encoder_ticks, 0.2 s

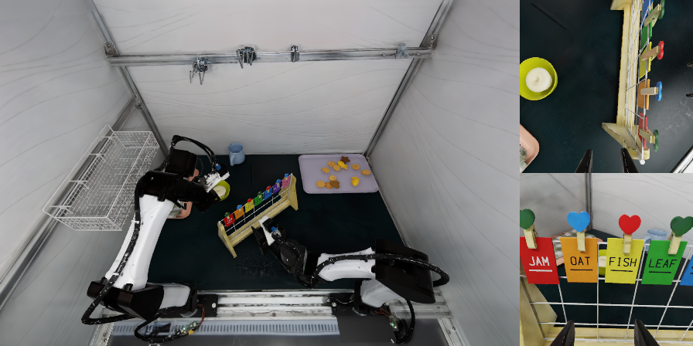R joints 70 87 32 47 32 3, 223 51 184, 78 61 -11, 62 -79 3, 41. L joints -14 78 96 -80 16 32, 272 195 298, 37 -37 -85, -74 -67 -3, 19. Camera -121 33 895, 64 1 -77, -1 -100 -2
2844,3035,2414,2579,2409,2077,41,1893,2933,3135,1140,2230,2410,19

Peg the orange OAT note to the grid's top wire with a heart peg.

2845,3015,2403,2587,2422,2080,40,1944,2935,3154,1091,2280,2498,19
